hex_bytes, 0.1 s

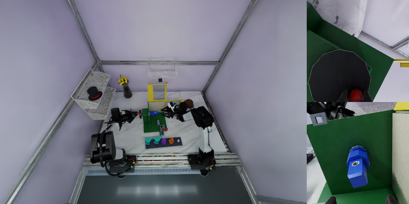R 91 769 492, -100 0 -8, -8 15 98, 50. L -143 739 462, 76 30 57, -5 -86 51, 16. Camera 892, 1 78 62, 100 -1 0

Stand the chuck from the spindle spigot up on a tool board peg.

80080080080080080079B81F7F58157F1805811FE8
